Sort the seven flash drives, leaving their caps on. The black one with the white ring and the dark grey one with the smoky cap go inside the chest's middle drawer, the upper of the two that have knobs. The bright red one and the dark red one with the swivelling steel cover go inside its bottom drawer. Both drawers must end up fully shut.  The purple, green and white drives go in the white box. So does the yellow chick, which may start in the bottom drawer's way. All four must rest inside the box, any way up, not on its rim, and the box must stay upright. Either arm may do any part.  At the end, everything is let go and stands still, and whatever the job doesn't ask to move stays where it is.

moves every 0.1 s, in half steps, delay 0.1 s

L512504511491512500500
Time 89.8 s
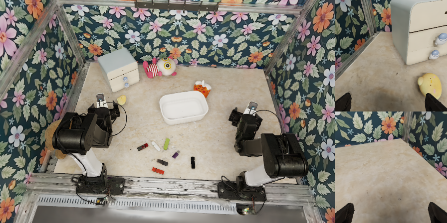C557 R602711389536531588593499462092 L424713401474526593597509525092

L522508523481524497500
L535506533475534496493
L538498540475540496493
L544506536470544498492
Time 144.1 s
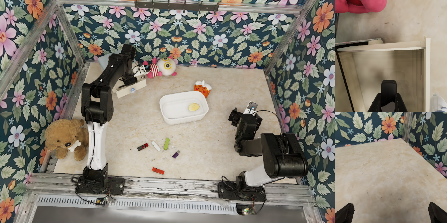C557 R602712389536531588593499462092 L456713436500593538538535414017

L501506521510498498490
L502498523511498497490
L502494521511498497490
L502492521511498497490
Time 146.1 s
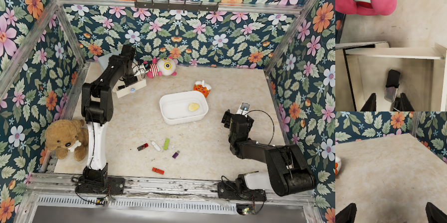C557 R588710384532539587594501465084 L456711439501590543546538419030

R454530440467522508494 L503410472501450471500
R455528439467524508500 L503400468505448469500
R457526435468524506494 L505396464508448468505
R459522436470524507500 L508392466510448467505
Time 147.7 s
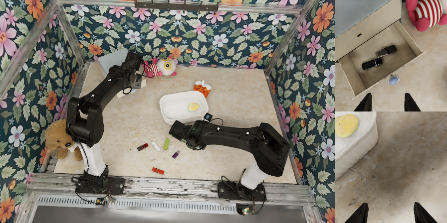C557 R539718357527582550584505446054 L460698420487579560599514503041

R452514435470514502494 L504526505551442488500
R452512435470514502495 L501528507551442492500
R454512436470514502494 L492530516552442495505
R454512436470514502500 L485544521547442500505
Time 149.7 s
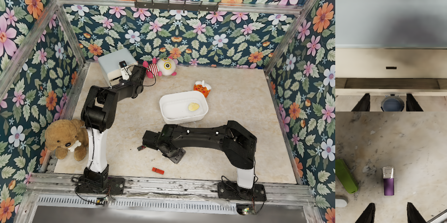C557 R513724337517597518576498435039 L447713440456555571586501552045

L497504519
L495504522
L494504521
L498504517
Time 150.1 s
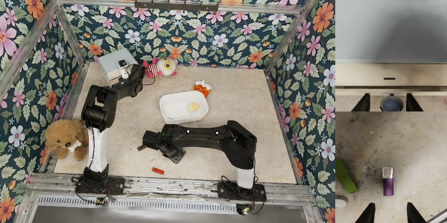C557 R513724336517597518576498435039 L446713443456555571586501552045

L501504512
L503504508
L503504508
L503502508
L503502508
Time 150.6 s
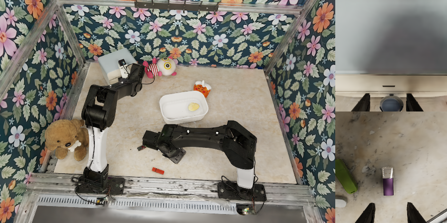C557 R513724336517597517576498435039 L446714443456555571586502551045

L502500505
hold
hold
hold
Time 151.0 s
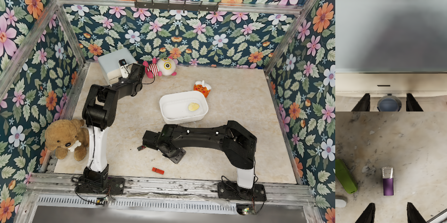C557 R513724336517597518576498435039 L446714444457555572586502551045

L512498481
L525498461504500500500
L535510441505498503500
L538512425507498504500
L535514441513496505500
L521516459521494504500
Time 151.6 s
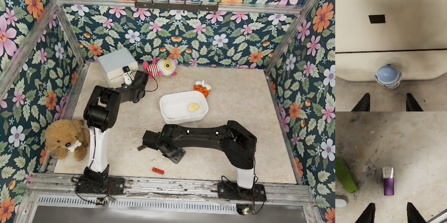C557 R513725337517597518576499435039 L451722435457555571588505548045

L497518489522492505500
L482528509520492506500
L484524510513494505500
R503514508500494500500 L481524511508496506500
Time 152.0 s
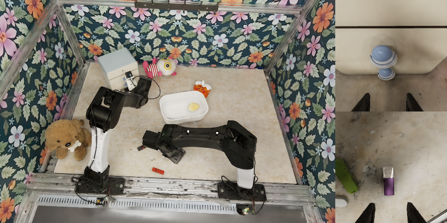C557 R513725337517597518576499435039 L453725436457548576587500549045

R506526514501488498500 L474512511505496507500
R509534518501484498500 L472506515505496507500
R512532515502486496500 L477508510503496508500
R511530510502490496500 L486504511502498505500
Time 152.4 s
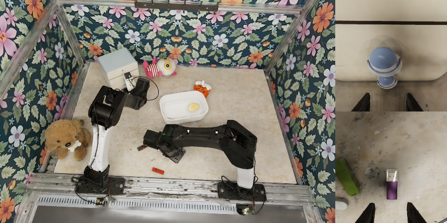C557 R513727338515597518579499439039 L449727439455545577587501550045

R507528508501492498500 L490498511
R508530506 L490496511
R511530505 L489500508
R510530503 L489504508
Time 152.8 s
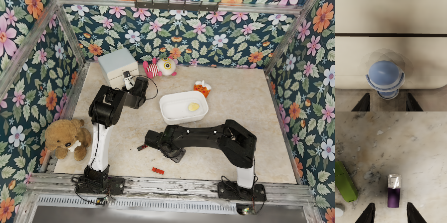C557 R513730339514597519581500441039 L447726442454543578586500551045

R510528503 L492508507
R510524503 L495508504
R510518503 L498508499
R511512501 L500508496
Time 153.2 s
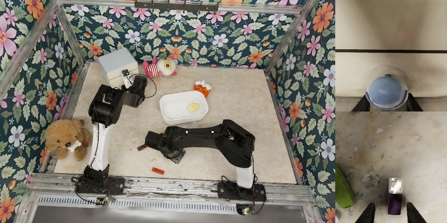C557 R513733339514597519581500441039 L446726444454543578586500551045

R511510501 L501510494
R513510500 L501510494
R513510500 L501510494
R512508499 L501510494
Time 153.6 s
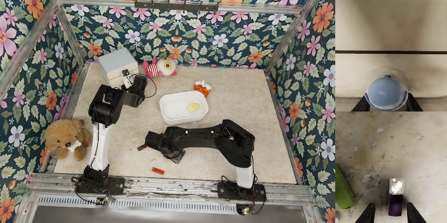C557 R513733339514597519581500441039 L446726444454543578586500551045

R508506502 L501508494
R503502504 L501508494
L501508494
L501506494
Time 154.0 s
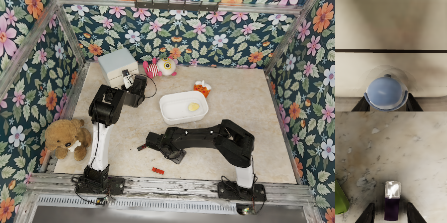C557 R514734339515597518581499441039 L446726443454543578586501551045

L501506494
L500506496
L500504496
L499504497
